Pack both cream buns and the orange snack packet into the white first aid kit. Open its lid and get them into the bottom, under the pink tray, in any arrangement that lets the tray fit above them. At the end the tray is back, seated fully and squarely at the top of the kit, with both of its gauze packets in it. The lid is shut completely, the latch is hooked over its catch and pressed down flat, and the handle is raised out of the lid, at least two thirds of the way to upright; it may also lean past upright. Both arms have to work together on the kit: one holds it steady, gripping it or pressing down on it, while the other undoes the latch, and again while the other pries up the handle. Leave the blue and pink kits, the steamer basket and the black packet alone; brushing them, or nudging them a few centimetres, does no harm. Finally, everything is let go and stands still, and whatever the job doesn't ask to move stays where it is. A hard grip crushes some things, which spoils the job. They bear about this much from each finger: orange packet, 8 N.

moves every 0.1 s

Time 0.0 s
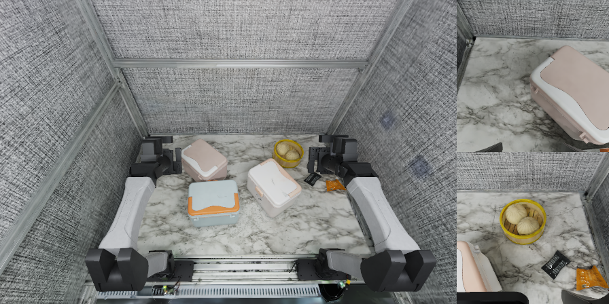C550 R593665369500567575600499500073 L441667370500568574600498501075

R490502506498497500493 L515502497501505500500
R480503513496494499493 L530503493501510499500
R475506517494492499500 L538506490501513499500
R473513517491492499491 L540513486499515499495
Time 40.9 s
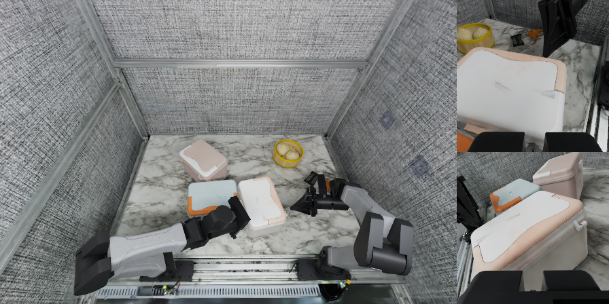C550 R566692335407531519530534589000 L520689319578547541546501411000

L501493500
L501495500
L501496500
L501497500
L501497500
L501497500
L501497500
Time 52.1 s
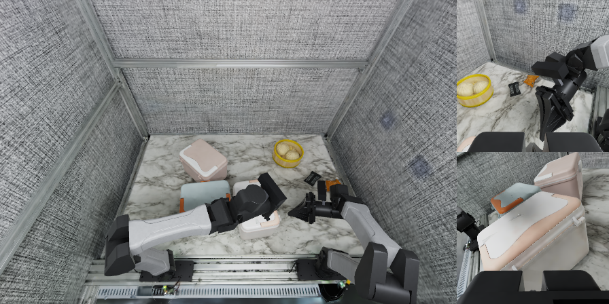C550 R562691329407528525535540585000 L546656326583533545547503412000

R519504510505502495500 L506469504499500496500
R520505510505501494500 L507461503500500495500
R519505510507500494500 L507459503500500494500
R515505509508500493500 L505467503500499495500
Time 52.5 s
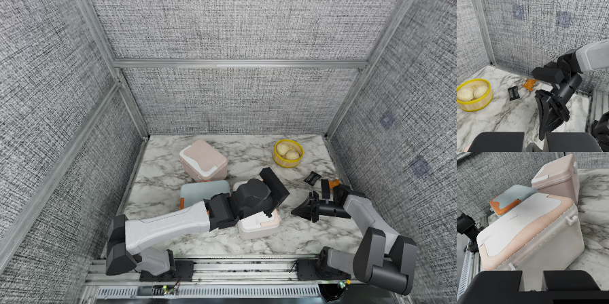C550 R565690330407528525535541584000 L547648325584532544546502411000

R512506508507500493500 L505476503500499496500
R509505506505500494500 L490484499499499497500
R509505505503501494500 L475487496
R509505504502501495500 L463490493500499496500
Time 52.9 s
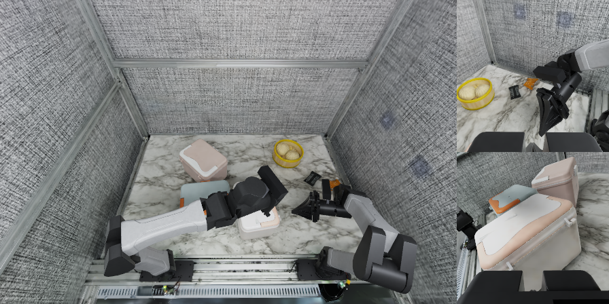C550 R566690330407528526535537586000 L543647325583533544546502411000

R509505503501501495500 L456492491500499495500
R508506503501501495500 L460497491500500496500
R505506500500500496500 L475498494
R503505499499500497500 L482504495
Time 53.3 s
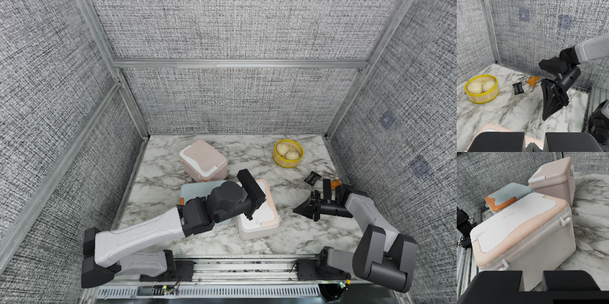C550 R567691331409530527537534587000 L532647323584531544546501411000

R502503500 L484508495
R501502500 L483508496
L485502497501500497500
L488498498501500496500
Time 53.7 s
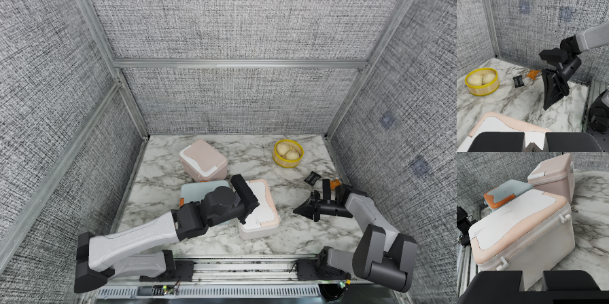C550 R568692331409531527537534586000 L527652321584532544546501411000

L490498498501500497500
L491498498
L492498499
L492498499
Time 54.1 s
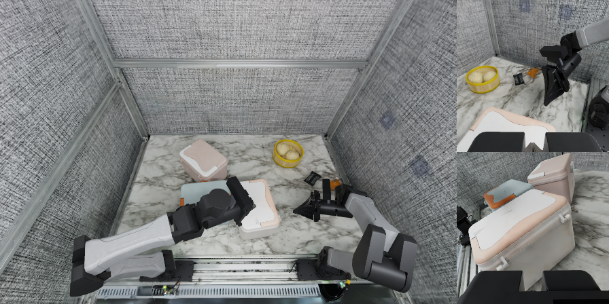C550 R568692331409532527537534586000 L524654320584532544546500411000

L492497499501499497500
L494496499
L496494500
L497493501
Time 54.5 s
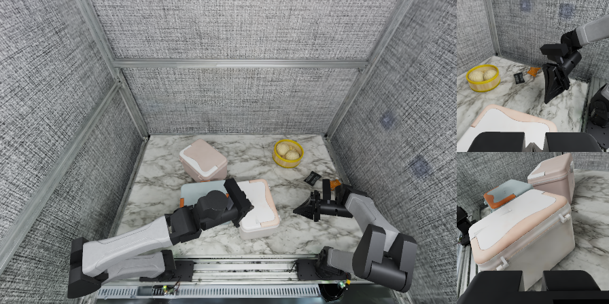C550 R568692331409532527537534586000 L523655320584532544546500411000

L498493501
L498492501
L498494501
L499496501
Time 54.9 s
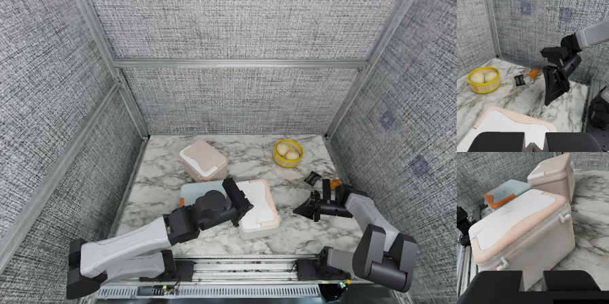C550 R568692331409532527537534586000 L522654320584530544547500411000

hold
hold
hold
R500497499501500495500 L499508506498502507514
R500495499501500490500 L498516512496504513508
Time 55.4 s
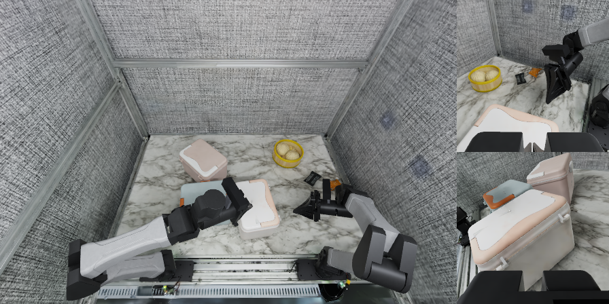C550 R568692332410533528538533586000 L521656322583534544547500412007

R498491498502500485500 L499520516494507518523
R495488496501500483500 L503516515495510517513
R492485493499502483500 L504512514495511516529
R491483493498504483500 L504512514495512516515
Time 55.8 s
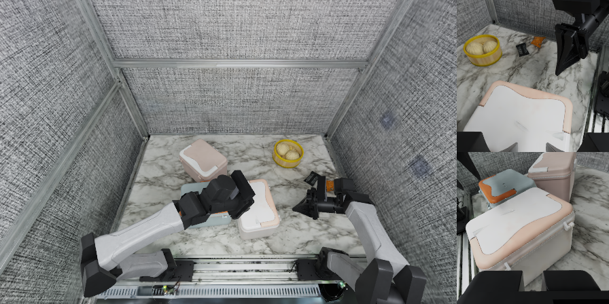C550 R565686331415545528540520589000 L518666327574557536543502410040

R488481494498506482500 L503513517495512516526
R486480496498507482500 L503514519495512516517
R483482495498509482500 L501515518495513516521
R484486496498511482500 L500515517495513515510
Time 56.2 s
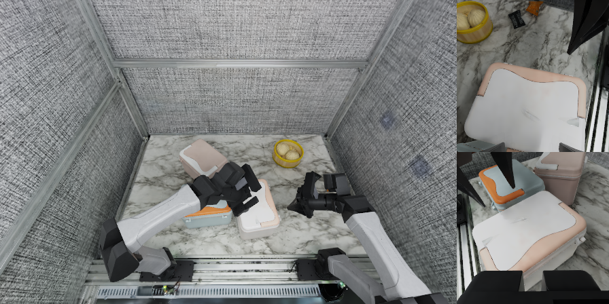C550 R557678328423558527540511591000 L516673333562575523535501406072

R492493499498512486500 L502508513498510509505
R495496501499513488500 L501505509499509507500
R493497501500511489500 L499504506499508507500
R490494500502508490500 L498505507498507507500
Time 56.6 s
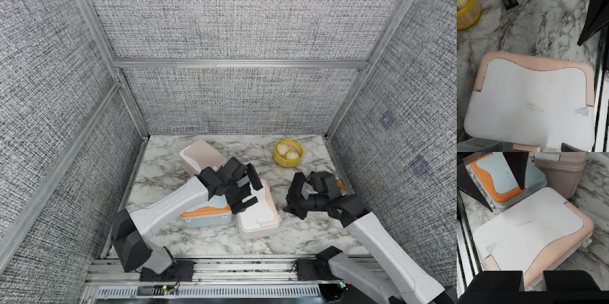C550 R552676326432567530546507589000 L513677335555582516528500404074

R492494503502508492500 L499506507498506506500
R496497504502508493500 L500505506499505504500
R499498504502506495500 L501503504501504499500
R501498504502505497500 L501502503502504495500
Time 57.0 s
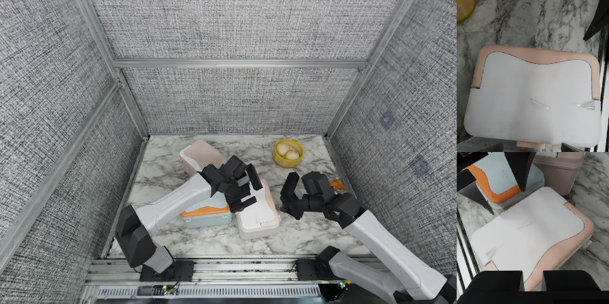C550 R550676326438571533550503586000 L512679336553584514525500403074

R501498504502503499500 L498504501501503492500
R501498502 L495504497500503494500
R500498501 L496500495502503489500
R500498501 L498499495504503483500
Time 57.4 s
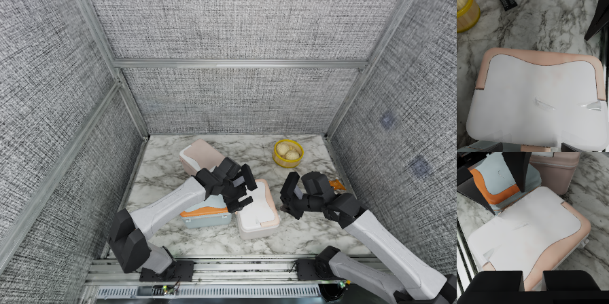C550 R551676327439571535552503585000 L511681338561577516524501403074

R500498501 L496499494501503488500
R500498501 L498499492499503494500
R500498500 L502499494499503498500
R499498500 L502499495
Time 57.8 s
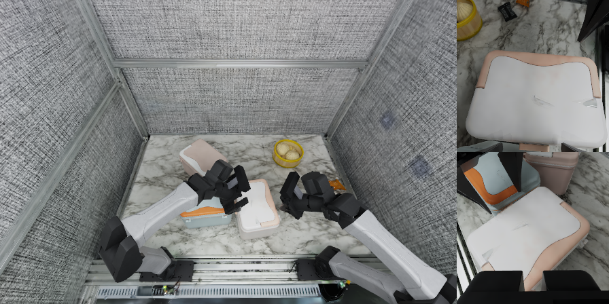C550 R551676327439571535552502585000 L510681337567573516524500403074

R499498500 L501498497
L501498497
L501498497
L501499498
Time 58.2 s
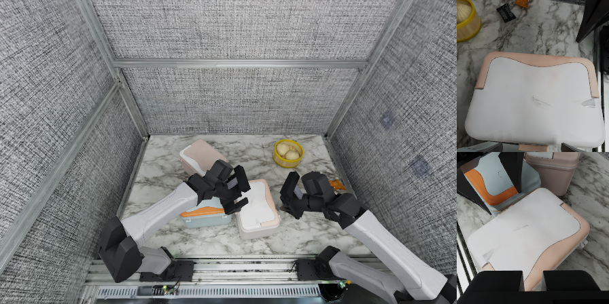C550 R550675327439571535552502585000 L511681336568572515523499403074

hold
hold
hold
R506505500501496504500 L498492487501498496472
R512510501502492508500 L496484475502496493472
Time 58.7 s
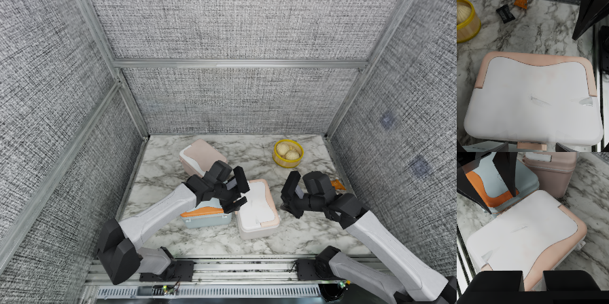C550 R552674329437568538553501585000 L510680334569571516522500402049

R513515499502490508500 L497481472503495492487
R510524492500485508500 L495489471502493491470
R507525491500483510500 L490505469500492492460
R506523491501483511500 L487515469498491494475
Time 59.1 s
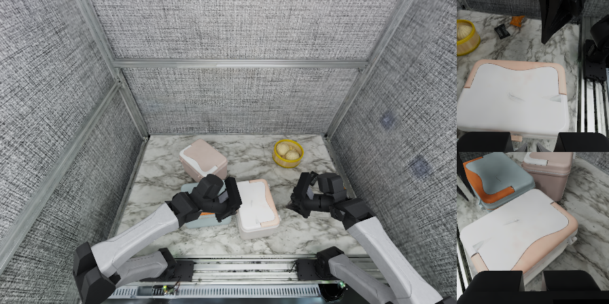C550 R558678330430562536548503588000 L508676322577561520524502403006

R505524490503481514500 L492519477498490493489
R505526490504480517500 L497521484499489491500
R503529489505479519500 L501528492498490495500
R498526490507479521500 L504529499497492500500
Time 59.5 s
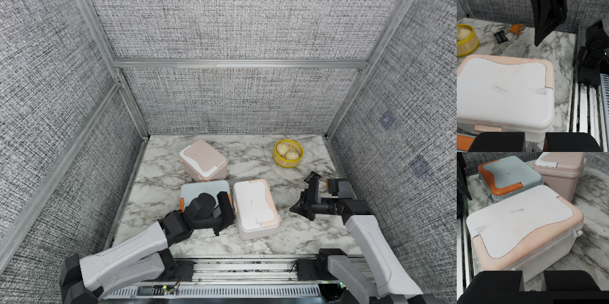C550 R562686329419551527536508593000 L508682316582552525528501404000

R495518491508483518500 L504522504497494502500
R493512493512486519500 L502515504497495502500
R493509494513488520500 L501510503497496502500
R494509494510491516500 L501508502498496502500
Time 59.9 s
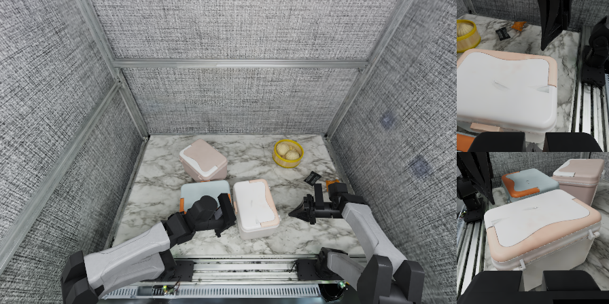C550 R562691327408536518522510597000 L508685316581553526530501405000

R491504498511494512500 L501507502498497502500
R489500499510497509500 L501507502498497502500
R487501494504499508500 L501507502498497502500
R486502490499499507500 L500506502498498501500
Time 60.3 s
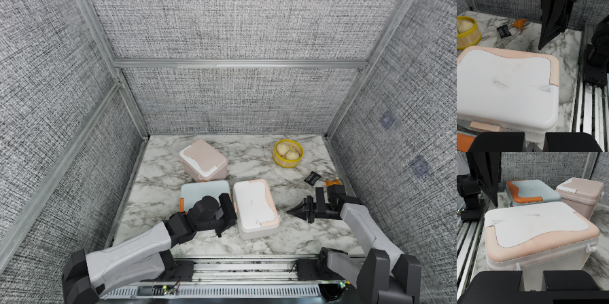C550 R560690330406529519518494598000 L508686317580554527532500405000

R486503486493500507500 L500503501
R487505485490500508500 L500502501
R490506485489500507500
R492506486489500506500
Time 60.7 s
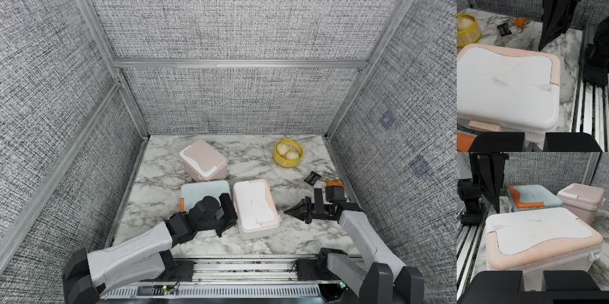C550 R557690329405526519518494598000 L509686317579554527533499405000

R495506488491500505500
R496506488492500504500
R496507489493499504500
R496507489494499504500
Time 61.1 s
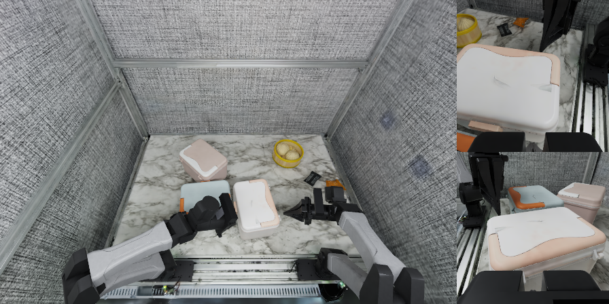C550 R557690328405525518519498598000 L509686317580554527533499405000

R497505492495499503500
R498503495497499502500
R499502497
R500502498
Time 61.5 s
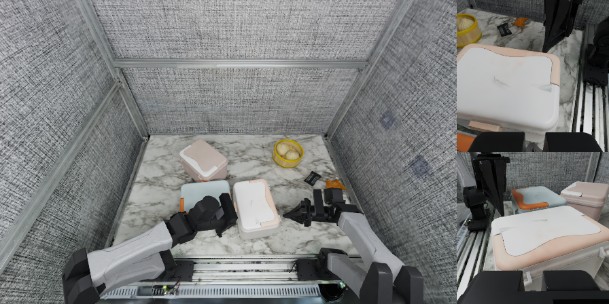C550 R556691326404523517518503598000 L509686317580554527533499405000

R500501500
hold
hold
hold
